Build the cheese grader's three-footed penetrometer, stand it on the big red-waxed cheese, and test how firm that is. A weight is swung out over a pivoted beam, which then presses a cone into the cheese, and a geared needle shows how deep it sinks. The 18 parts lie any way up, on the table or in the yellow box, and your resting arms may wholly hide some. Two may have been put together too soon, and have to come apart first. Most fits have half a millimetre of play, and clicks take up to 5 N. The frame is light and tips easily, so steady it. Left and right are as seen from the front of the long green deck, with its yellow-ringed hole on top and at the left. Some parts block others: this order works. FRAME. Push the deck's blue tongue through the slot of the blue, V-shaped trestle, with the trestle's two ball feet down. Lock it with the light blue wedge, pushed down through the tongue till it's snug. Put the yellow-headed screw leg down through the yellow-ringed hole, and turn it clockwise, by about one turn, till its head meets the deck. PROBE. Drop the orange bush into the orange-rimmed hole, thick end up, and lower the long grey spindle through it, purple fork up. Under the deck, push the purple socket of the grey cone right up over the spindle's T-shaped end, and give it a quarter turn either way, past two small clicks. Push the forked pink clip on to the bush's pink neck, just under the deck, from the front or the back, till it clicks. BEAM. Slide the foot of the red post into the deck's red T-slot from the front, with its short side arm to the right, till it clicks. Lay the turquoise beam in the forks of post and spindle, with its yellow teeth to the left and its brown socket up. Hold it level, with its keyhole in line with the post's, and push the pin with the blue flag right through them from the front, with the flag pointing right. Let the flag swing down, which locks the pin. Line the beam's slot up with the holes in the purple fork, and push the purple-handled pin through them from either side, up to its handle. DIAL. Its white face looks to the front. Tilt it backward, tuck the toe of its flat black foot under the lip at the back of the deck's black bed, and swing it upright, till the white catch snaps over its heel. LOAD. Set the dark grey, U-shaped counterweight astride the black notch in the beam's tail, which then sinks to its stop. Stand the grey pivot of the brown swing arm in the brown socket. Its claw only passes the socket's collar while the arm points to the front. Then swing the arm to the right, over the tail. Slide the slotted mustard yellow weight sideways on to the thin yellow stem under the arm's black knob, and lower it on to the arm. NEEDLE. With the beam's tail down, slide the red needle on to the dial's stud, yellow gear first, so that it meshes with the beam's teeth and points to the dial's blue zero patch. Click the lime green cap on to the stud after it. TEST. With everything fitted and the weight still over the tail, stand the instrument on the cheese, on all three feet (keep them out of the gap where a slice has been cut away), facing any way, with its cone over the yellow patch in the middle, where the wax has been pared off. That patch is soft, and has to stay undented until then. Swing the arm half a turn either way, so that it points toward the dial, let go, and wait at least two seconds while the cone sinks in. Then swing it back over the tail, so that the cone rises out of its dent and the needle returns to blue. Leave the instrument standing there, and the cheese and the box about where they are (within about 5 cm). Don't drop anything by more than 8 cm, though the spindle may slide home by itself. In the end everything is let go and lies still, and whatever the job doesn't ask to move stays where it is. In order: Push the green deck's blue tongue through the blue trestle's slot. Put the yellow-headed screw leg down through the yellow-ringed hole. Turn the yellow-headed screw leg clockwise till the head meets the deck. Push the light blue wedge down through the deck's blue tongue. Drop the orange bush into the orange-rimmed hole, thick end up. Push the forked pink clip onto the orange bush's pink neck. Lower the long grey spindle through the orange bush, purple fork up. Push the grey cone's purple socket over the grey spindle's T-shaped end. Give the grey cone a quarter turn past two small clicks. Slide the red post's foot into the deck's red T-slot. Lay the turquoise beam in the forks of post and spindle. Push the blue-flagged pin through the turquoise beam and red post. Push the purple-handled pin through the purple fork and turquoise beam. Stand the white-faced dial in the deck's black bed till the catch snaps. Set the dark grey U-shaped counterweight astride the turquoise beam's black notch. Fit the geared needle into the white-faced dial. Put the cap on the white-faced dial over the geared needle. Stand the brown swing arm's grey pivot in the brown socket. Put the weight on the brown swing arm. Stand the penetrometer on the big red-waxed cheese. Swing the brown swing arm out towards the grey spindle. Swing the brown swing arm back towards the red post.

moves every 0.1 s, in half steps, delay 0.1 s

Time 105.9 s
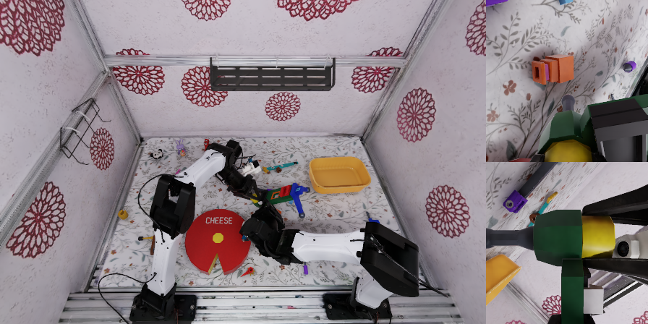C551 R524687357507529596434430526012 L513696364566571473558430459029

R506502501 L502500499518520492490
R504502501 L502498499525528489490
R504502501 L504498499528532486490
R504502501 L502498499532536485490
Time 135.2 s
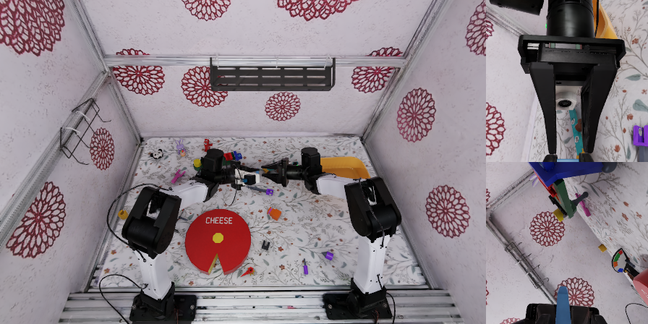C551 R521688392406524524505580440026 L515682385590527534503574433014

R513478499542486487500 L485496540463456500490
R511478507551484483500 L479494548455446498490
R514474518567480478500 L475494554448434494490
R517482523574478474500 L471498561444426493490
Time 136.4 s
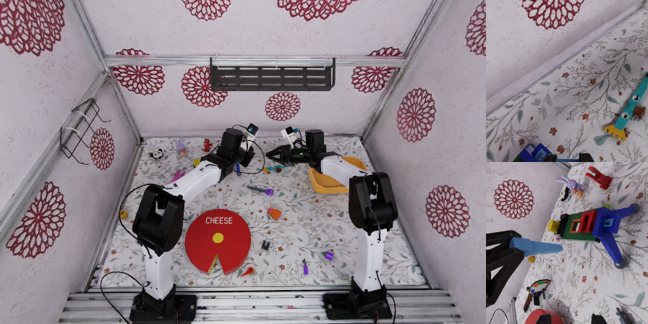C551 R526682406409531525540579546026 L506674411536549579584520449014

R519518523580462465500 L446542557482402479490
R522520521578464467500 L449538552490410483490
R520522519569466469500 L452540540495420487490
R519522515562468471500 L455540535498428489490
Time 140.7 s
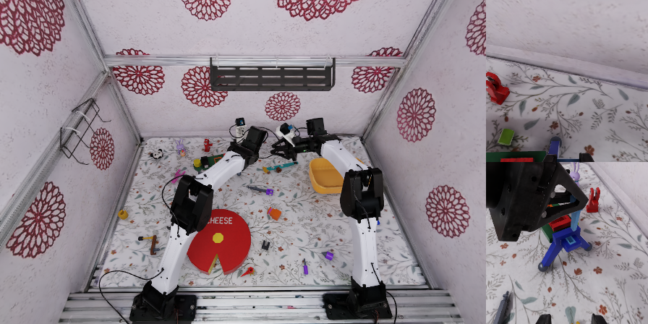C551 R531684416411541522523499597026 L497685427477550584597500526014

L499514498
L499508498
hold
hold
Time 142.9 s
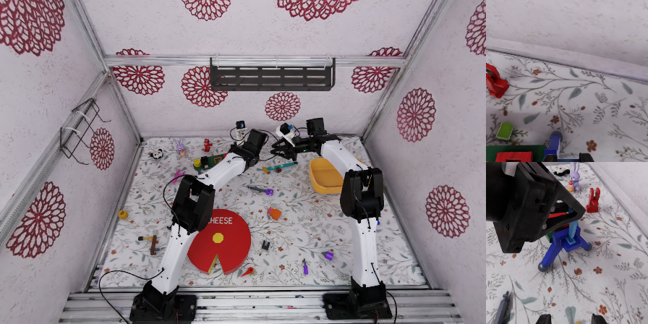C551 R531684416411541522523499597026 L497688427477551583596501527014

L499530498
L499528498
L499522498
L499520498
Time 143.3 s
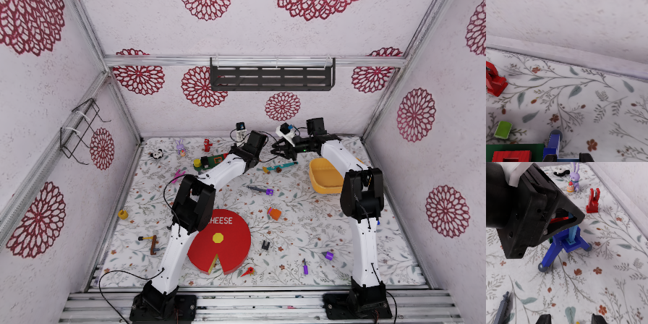C551 R531684416411541522523499597026 L497690427477551583596501527014

L499518498
L499518498
L499518498
L499518498
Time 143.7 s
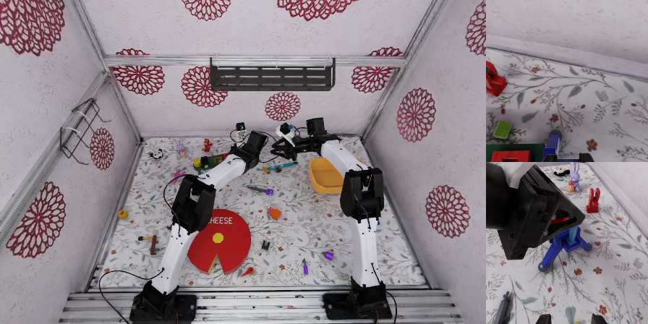C551 R531684416411541522523499597026 L497690427477551583596500527014

L499516498
L499510498
L500504500
hold
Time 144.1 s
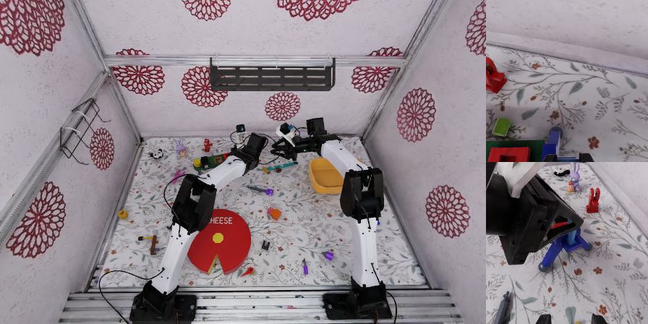C551 R531684416411541522523499597026 L497692426476551583596501527014

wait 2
L496508499
L495518497
L495526497
L496524499
L496542491491500502490
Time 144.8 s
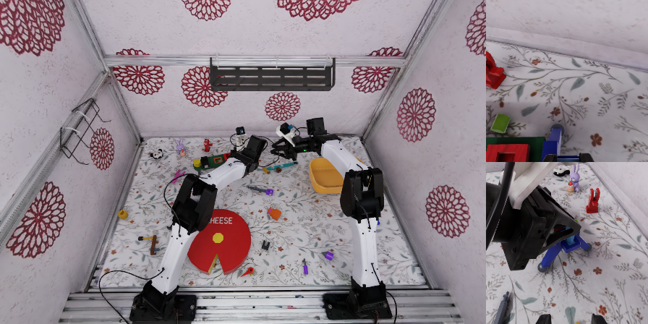C551 R531684416411541522523499597026 L496696426476551582596501527014

L496566483480502506490
L492594472471504510490
L490618463464506512490
L494556482484504507490
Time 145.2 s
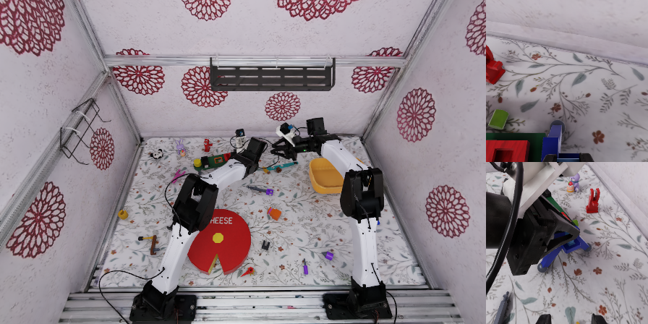C551 R531684416411541522523499597026 L496698426476552582596501528014

L500496502502500499490
L497498503
hold
hold
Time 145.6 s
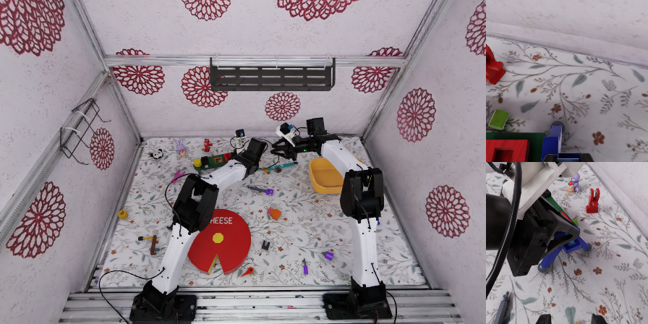C551 R531684416411541522523499597026 L496698426475551582596501528014

hold
L500502500498502500526
L502500500498502500526
L502500500498502500520
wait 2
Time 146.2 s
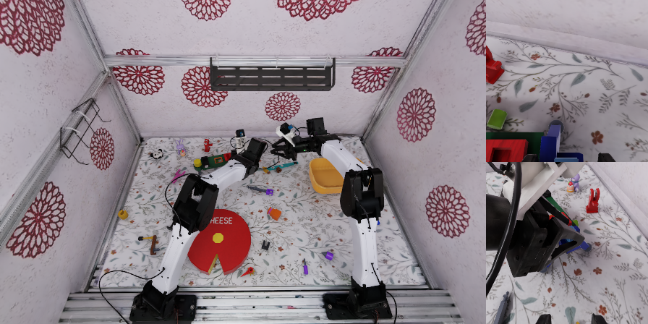C551 R531684416411541522523499597026 L496698426476551582596500528038

hold
hold
hold
hold
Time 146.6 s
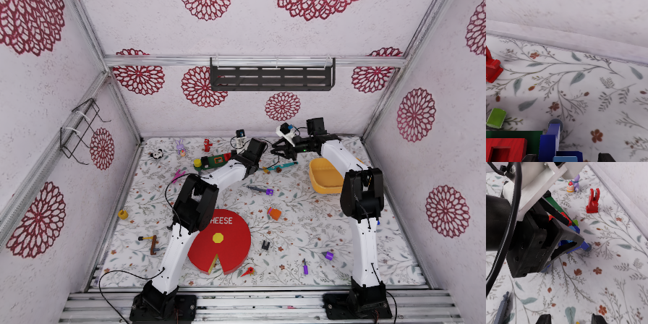C551 R531684416411541522523499597026 L496699426476552582596501527038

hold
L502496500
L501496502
L501496502
L500496502
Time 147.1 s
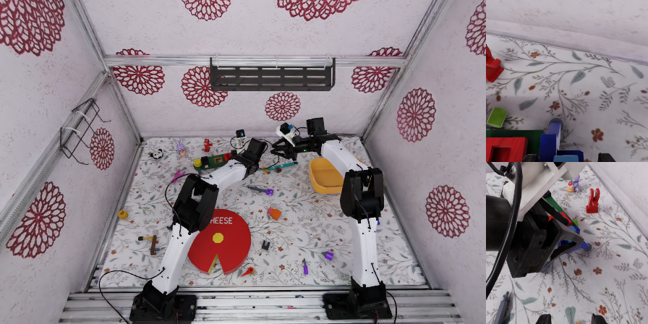C551 R531684416411541522523499597026 L496699426476552582596501527038

hold
hold
hold
R498500500500500500528 L502496492
R496500499500500500528 L506490485
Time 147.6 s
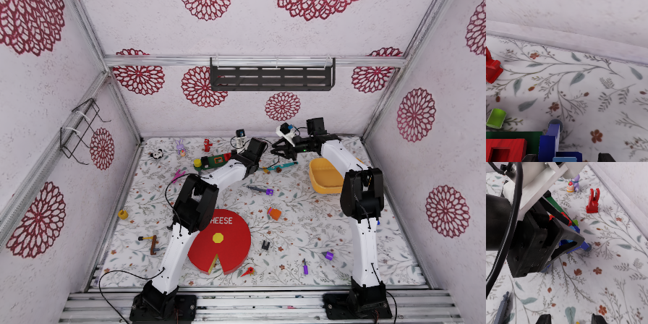C551 R531684416411541522523499597032 L497698426476552582596501527038

R496500499500500500515 L506484475
L506478464
L508470457
L507452452
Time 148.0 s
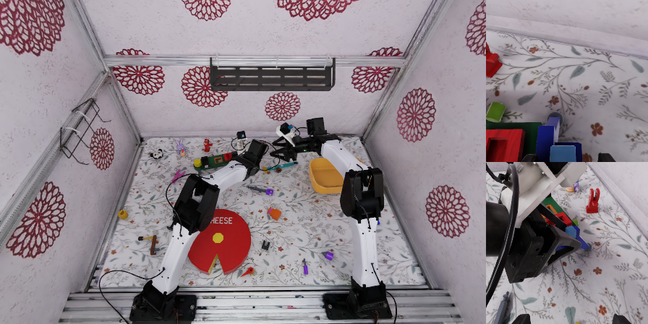C551 R531684416411541522523499597053 L497700424476553581596502527038

L490432446495506505500
L468412441488510509500
R501516469490506489500 L454402440483514512500
R502530439478510479500 L456404441480520514500
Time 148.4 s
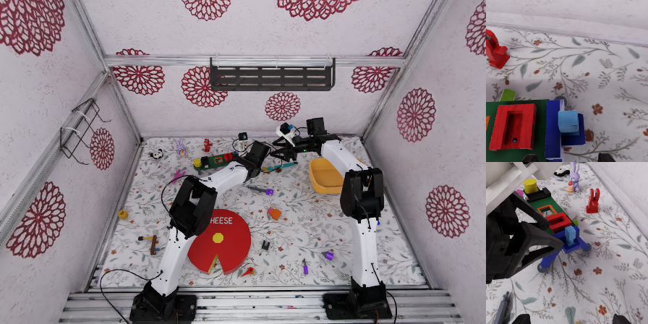C551 R532684416412541522524499597053 L498695417477556580597506524038

R505548399467516464500 L463436456483516510500
R500560375462520452500 L470474468486510509500
R502578359458524443500 L482498479488506507500
R511590357457526437500 L488502483492504506500
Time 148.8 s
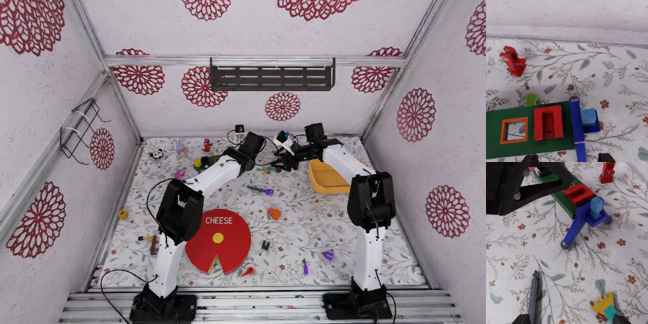C551 R532687401421557522531506595053 L494684412480559578598510517038

R520598359460528431500 L491496488
R526602360463530428500 L492494490
R531596368471528430500 L492492490
R533588376477526431500 L493484494
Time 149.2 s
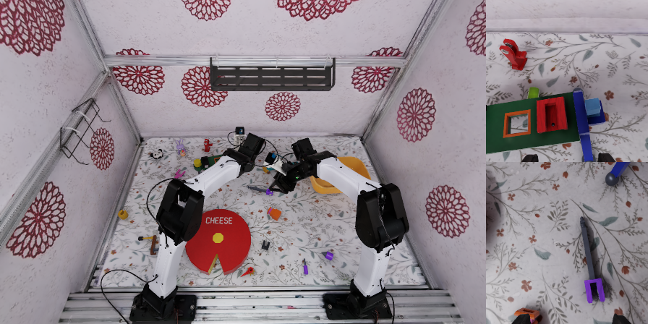C551 R531697379445581517543510590053 L493686411479562576598514516038

R536574399485522441500 L497480497
R535564418489520448500 L498480501
R532548450492516463500 L498490501
R529534472493512476500
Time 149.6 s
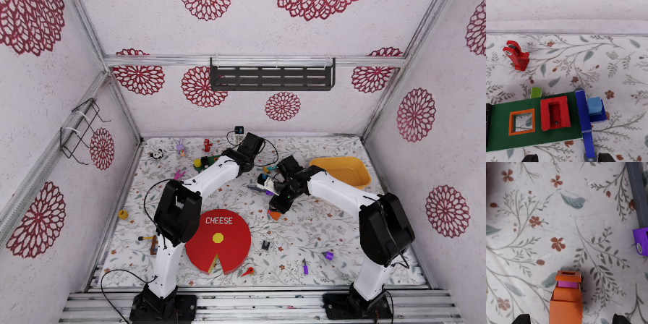C551 R532705363469594516551502586053 L493684410480561577598513515038

R524524487495510485500
R520522486494506488500
R518522486492504492500
R516520485492502492500
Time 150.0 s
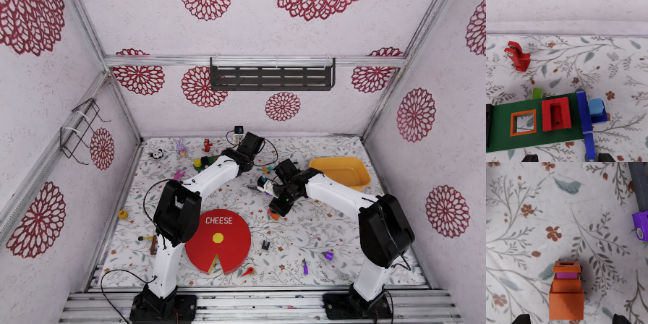C551 R533706362475595518554499584053 L492684410480561577598513515038

R511518486493500494500
R509514490495500495500
R506512493
R500506498
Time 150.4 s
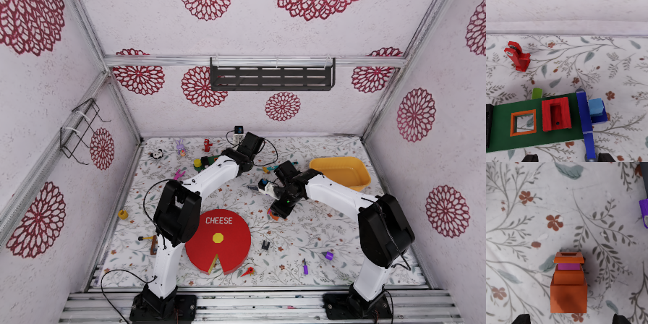C551 R535708361477596515555500584053 L492684410480561577598513515038

R500504500
R498504500
R498504500
R498504500
R498504501
R498504501
R498504501
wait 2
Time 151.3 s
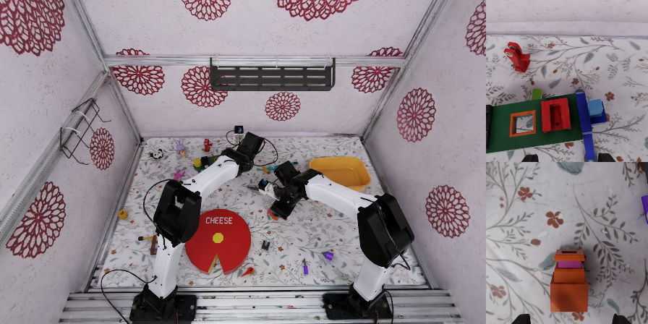C551 R535708360478596515555500584053 L493684410480561577598513516038

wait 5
R493514503
R489528504
R491528504
R493532504
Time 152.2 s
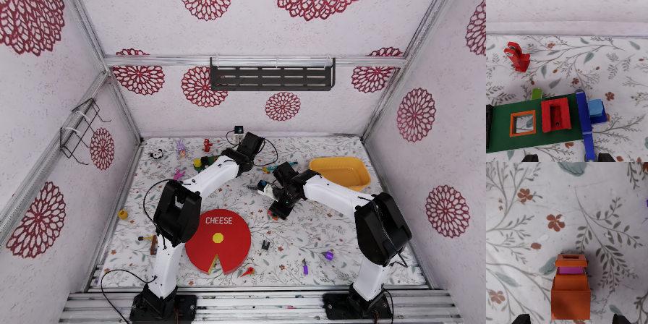C551 R534710361478597514554500584053 L493684410480561577598513516038

R497530505
R497526503
R498526501
R498524501
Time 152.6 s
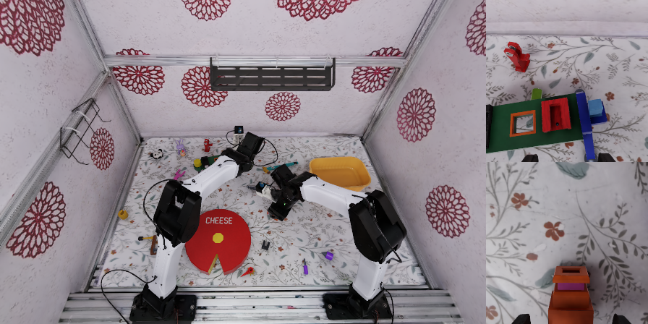C551 R533714361478596514554500584053 L493684410480561577598513516038

R498524501
R500522500
R500522500
R500522502
